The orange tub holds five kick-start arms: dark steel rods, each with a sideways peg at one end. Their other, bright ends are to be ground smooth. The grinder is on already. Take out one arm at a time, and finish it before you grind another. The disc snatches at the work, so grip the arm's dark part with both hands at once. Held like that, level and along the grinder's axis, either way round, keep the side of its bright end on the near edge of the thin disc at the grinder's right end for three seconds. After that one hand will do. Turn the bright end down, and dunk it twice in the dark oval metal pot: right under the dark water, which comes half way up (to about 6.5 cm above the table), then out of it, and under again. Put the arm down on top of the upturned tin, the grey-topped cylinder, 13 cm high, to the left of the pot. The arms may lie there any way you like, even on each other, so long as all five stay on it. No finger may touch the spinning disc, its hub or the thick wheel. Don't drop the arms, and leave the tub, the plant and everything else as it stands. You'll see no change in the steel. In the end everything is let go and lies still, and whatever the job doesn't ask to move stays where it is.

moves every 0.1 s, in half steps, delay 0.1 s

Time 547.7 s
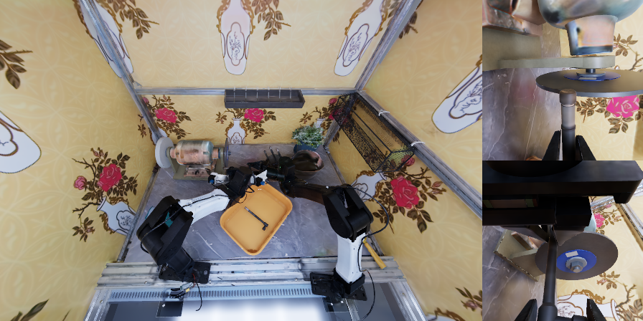C550 R509657368408512537505409541036 L490658367481538591502408539010

R498498499500500500465
R498498499500500500465
R498498499500500500465
R499502507 L501500508
R499502514 L502502517
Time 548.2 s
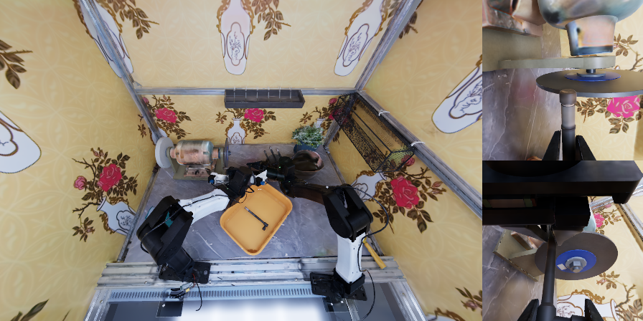C550 R509657368408512537505409541036 L490658368481538590502408539010

R500502516 L502502517
R503500518 L505498519
R506494518 L506492521
R508492522 L507490523
R510492523 L508490525
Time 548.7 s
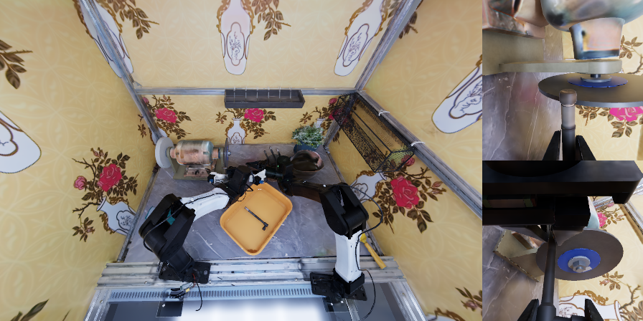C550 R508659371408512536505409542036 L489660370481539590502408540010

R509492520 L508490522
R509490518 L508490519
R510488516 L509488518
R508488512 L509488515
R508488509 L510488513
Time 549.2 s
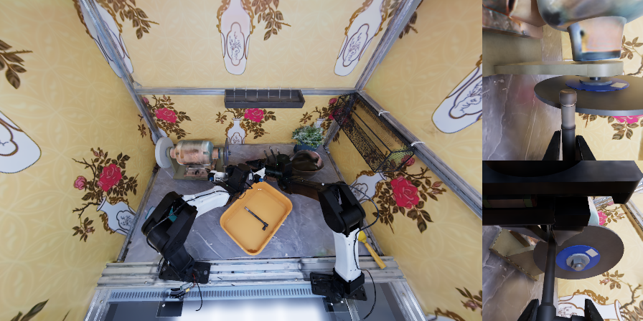C550 R508659373408512536505409542036 L489660372480539590502408540010

R509490508 L510490510
R509490508 L508490509
R509490508 L508490509
R509490508 L508490509
R506490505 L508490509
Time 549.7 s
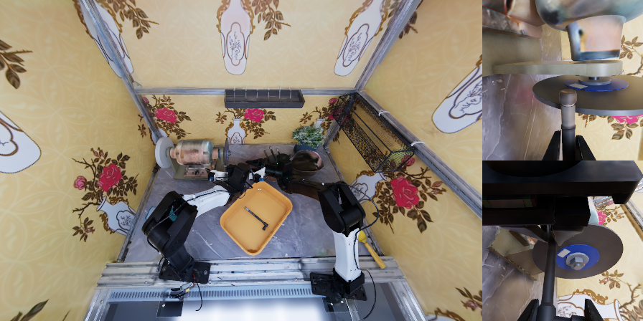C550 R508659373408512537505409542036 L489660373481539590502408540010

R505490504 L508492506
R503492503 L506492505
R502492501 L505492504
R502492501 L505492504
R502492501 L503492503
